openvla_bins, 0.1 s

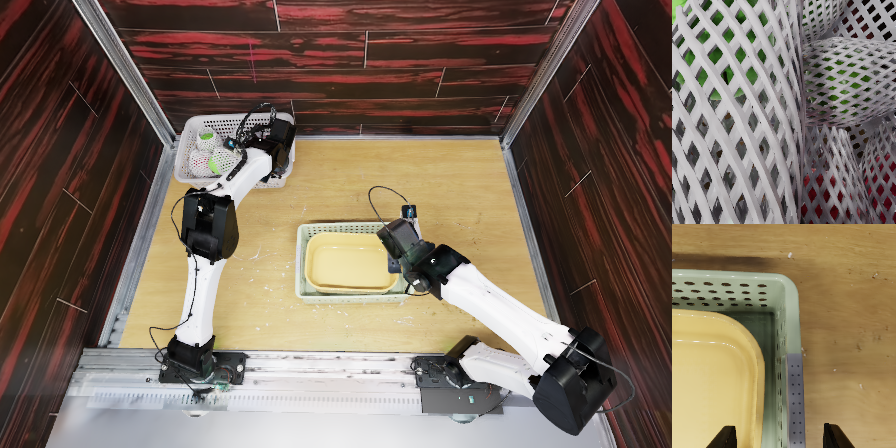R 170 63 841, 9 -14 99, 99 -4 -9, 39. L -246 -182 1042, -54 -11 83, 39 -91 13, 4. Camera 916, -2 -49 -87

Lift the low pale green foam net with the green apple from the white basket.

128 128 128 128 128 128 114 127 126 126 127 126 132 0
